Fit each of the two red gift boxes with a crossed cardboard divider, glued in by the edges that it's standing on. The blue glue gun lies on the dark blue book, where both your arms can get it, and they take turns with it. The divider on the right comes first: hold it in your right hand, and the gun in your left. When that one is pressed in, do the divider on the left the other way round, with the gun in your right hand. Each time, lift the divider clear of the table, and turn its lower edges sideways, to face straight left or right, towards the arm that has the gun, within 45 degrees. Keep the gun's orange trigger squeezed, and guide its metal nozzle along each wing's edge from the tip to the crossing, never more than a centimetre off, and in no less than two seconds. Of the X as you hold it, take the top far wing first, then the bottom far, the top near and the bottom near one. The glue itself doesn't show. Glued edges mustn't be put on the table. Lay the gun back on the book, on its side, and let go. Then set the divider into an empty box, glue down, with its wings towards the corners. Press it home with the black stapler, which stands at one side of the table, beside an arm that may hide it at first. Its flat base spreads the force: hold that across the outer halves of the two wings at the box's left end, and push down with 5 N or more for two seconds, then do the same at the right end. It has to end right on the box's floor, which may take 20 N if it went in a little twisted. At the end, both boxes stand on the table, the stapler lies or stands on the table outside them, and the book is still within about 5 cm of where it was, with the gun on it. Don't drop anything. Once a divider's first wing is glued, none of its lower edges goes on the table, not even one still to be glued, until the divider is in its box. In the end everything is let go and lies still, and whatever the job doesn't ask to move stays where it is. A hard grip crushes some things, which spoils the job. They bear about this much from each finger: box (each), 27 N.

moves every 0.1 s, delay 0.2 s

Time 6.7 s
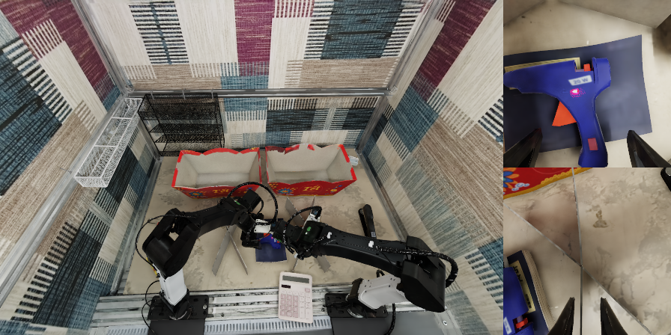C550 R550697333531580551589495454026 L506715335549587492484499401085

R496509503 L507507505
R496508503 L507506505
R497508503 L507506505
R497510502 L507507504
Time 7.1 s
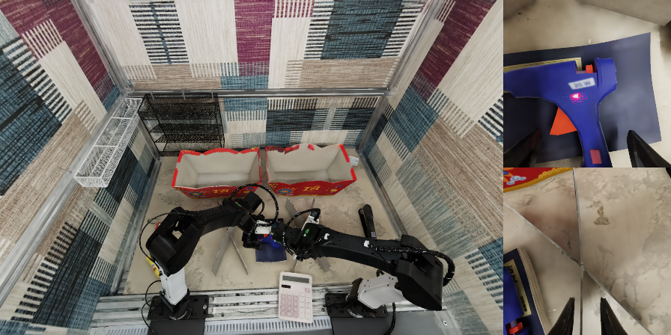C550 R550701333530580551589495454026 L507718335550586492485500401085

R497508502 L506506503
R497505502 L505503504
R497502503 L505501504
R497501502 L505500505
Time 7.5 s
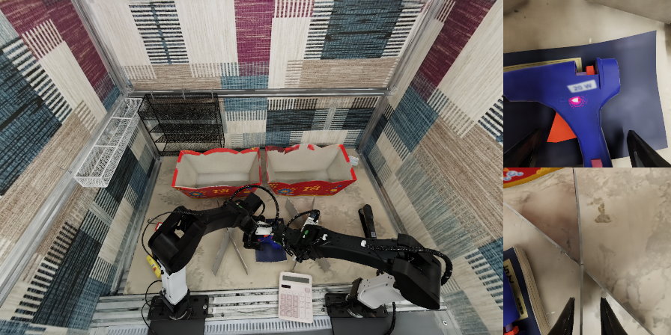C550 R550703333530580551589495454026 L507720335550586492485500401085

R498502502 L504500504
R498502502 L504500504
R499502501 L504500503
L503500503
